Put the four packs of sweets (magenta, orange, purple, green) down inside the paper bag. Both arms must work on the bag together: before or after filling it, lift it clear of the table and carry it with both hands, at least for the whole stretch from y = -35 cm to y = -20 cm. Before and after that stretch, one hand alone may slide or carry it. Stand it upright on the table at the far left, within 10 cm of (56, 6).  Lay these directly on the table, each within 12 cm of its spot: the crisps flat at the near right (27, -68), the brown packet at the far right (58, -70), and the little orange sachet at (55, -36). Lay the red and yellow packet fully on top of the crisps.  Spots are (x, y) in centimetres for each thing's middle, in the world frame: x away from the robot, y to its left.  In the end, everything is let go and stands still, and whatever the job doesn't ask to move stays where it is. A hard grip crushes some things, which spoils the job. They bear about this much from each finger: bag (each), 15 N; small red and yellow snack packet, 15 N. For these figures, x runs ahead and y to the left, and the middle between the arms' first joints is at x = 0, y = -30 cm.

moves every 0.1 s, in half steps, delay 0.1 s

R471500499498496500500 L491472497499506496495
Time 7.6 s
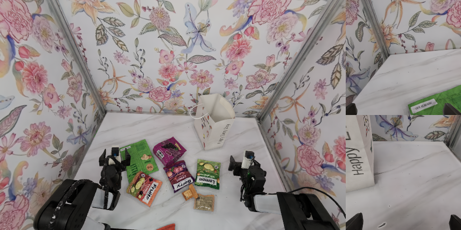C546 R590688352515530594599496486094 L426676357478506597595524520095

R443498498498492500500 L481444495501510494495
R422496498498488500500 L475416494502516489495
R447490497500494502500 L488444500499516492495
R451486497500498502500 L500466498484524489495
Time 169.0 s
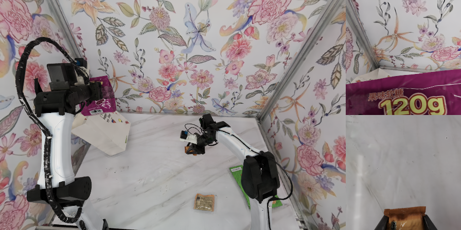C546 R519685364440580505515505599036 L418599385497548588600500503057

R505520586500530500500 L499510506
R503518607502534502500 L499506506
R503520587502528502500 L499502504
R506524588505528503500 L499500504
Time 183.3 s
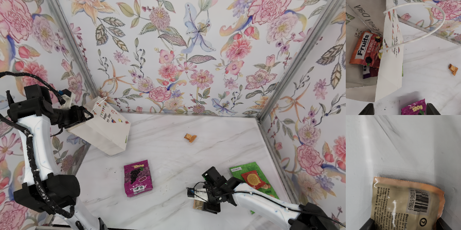C546 R536706302470595503515501599059 L404628368528573562591459506057

L487506519506508491500
L489504516505508491500
L490502514505506493500
L490500514505506493500
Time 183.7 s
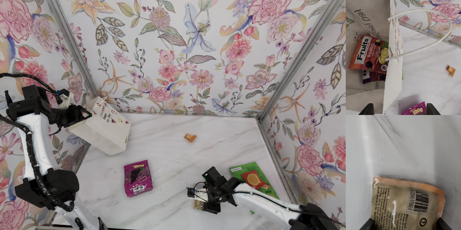C546 R536706301470595504515501599059 L401628371531571563590457504057

L492504510505506493500
L490504512505506493500
L493504507503504493500
L497502507503504495500
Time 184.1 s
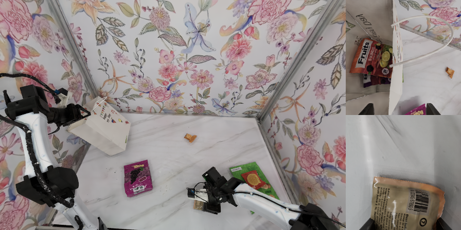C546 R536706301471595503515501599059 L399629373533570564589455504057

L502502502503504495500
L502500500503504495500
L502500500504504497500
hold
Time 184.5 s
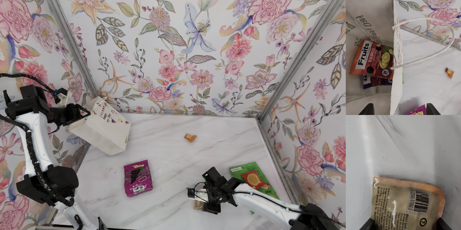C546 R536706301471595503515501599059 L399629373533570564589454503057

hold
hold
L500496500
L500494500
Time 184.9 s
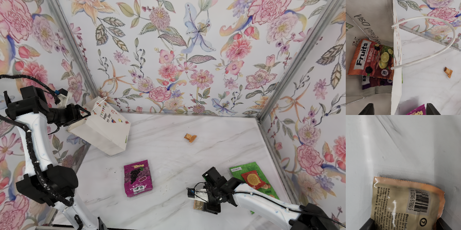C546 R536706301471595503515501599059 L399630373535569563588453502057

L502494498
L502496498
L502496498
L502496498
L502494498
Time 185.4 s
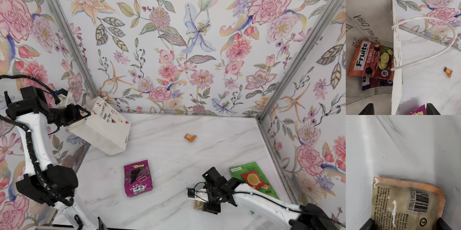C546 R536706301471595503515501599059 L399630373535569564588453501057

L502494498
L502494498
hold
hold
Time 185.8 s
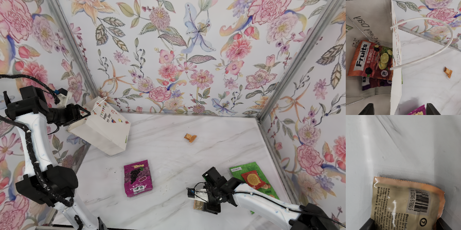C546 R536706301471595503515501599059 L399629373535568564589454501057

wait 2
L498520513499500496500
L498536523499500494500
L499544527499500492500
L501540530501500494500
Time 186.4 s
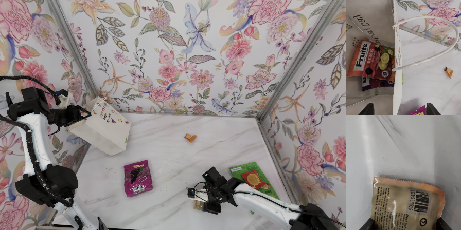C546 R536706301471595503515501599059 L399634374536569563588452502057

L505528528
L507524525
L509510519
L511504516
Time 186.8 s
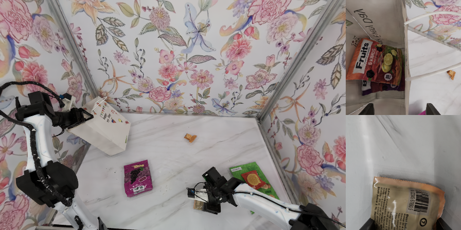C546 R536706301471595503515501599059 L398639377537569563587451502057

L511504514
L513510514
L513514514
L511516514
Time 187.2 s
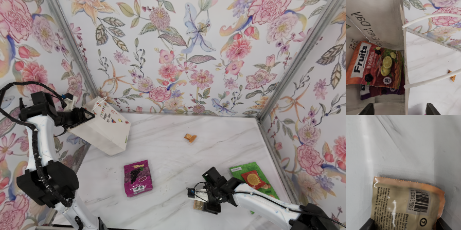C546 R536706301471595503515501599059 L399640379537568564587451501057

L508510511
L507504507500498498460
L507502505500500498460
L507504503500500498467
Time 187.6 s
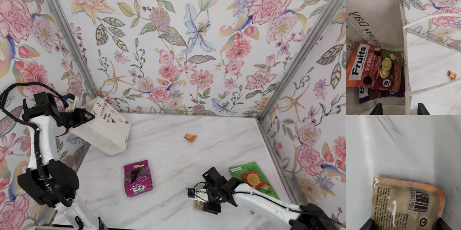C546 R536706301471595503515501599059 L399641380537567564587451501018

L507504503498500498488
L507504503
L504504501
L502504502
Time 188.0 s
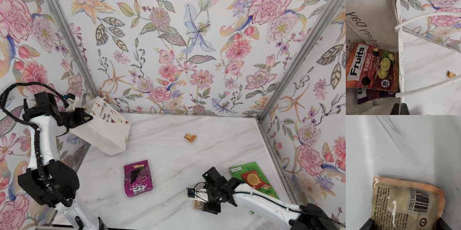C546 R536706301471595503515501599059 L400641380537567564587451501004

L500504502
L500506502
L500504500
L498504500
L498504500
L498504500
L496504501
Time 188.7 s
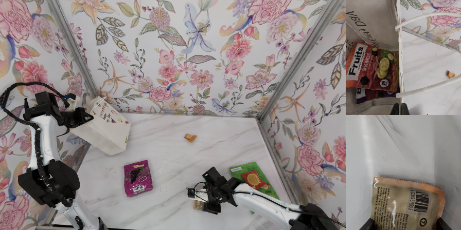C546 R536706301471595503515501599059 L401641380538567564587451501004

L496504501
L496506501
L496506501
L496504501
L498504500
L498504502
L498504502
R500486500 L506504501500500502500
R500472500 L513504502501500506500
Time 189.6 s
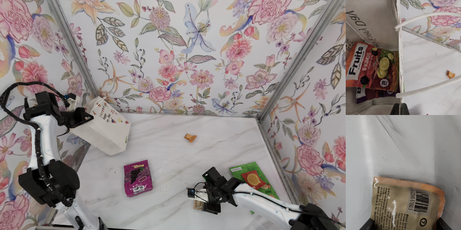C546 R536706301471596503515501599059 L401641380537567564587451501004

R498446502 L525502502500498512500
R495424507 L537502502499500518500
R510426533502506500500 L543504503500500520500
R531442549499512496500 L539506503500498520500
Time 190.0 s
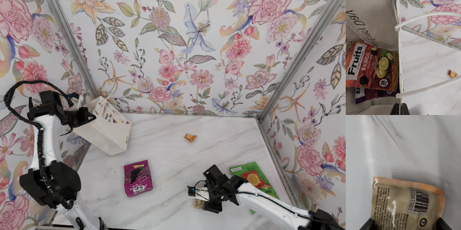C546 R535697302469595505515500599059 L406640381535570563589455500004

R549462560495518493500 L531506503500496522500
R538478542495510493500 L514506501501494518500
R536486544493510493500 L516506501501496518500
R542488552492512491500 L520508500501496518500
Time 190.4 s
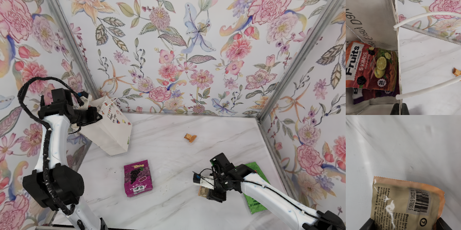C546 R542692311472596507525501597059 L412641381529572562593462500004

R549486569492518491500 L527508501500496522500
R538488556495514495500 L522508500501496518500
R540490552495514493500 L520508500501494518500
R544492555493516493500 L518510501502494520500
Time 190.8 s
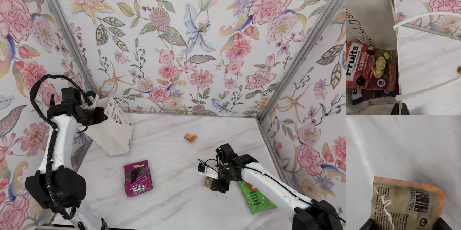C546 R549691320475597506536503593059 L418641381525575562595470499003

R551492570493520493500 L522510500502494522500
R543494557495516493500 L516510499501494518500
R542496553493516493500 L514510500501494518500
R546496555491520494500 L514510500501494518500
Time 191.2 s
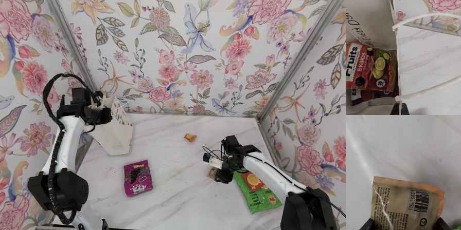C546 R556689329477597507546505589059 L424642382519576562597477498003

R555496567489524494500 L516510499502494520500
R546498555493520495500 L506508499501494516500
R544500551491520495500 L506508499501494516500
R546498553491524495500 L506508497503494516500
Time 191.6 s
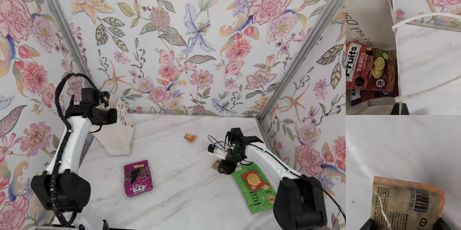C546 R563689339479598507556506583059 L428644382514578561599484498003

R555500567491528495500 L510510498503494518500
R546502553491524495500 L506508497502494514500
R548502550491524495500 L502508498502494514500
R548502550491524495500 L501506496502494514500
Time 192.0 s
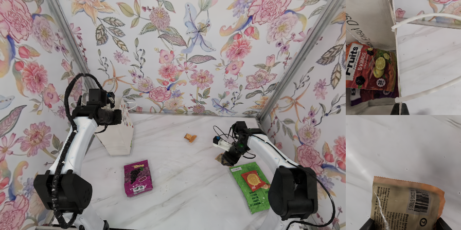C546 R570688349481598507566508575059 L432645382510579561599489498003

R554502564491528497500 L503508495502494514500
R545506549493524497500 L499506496502494512500
R549508548493524497500 L495504497502494512500
R549506548493524497500 L493504495502494510500
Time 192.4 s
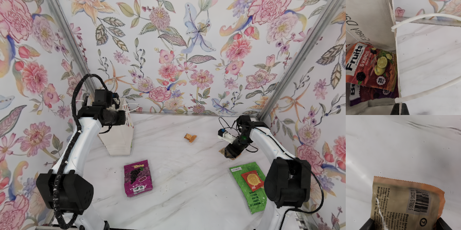C546 R577687358482598509575508566059 L434646382506579561600494498003

R556506565493528497500 L497506496502494512500
R548508550495524497500 L497504496502494510500
R549512546495524497500 L495504495501494508500
R549512546496524499500 L495504495501496506500
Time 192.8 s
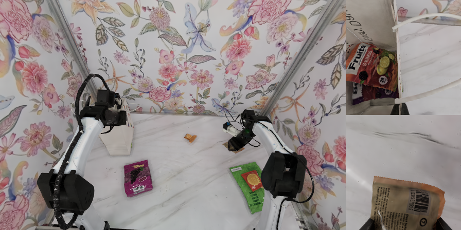C546 R584687367483598511582508557059 L435646382502579561600497500003

R558512565500528498500 L499506496501496506500
R549516548500522498500 L499506496501496506500
R550520544500522498500 L497506496
R551522548502522500500 L497506494
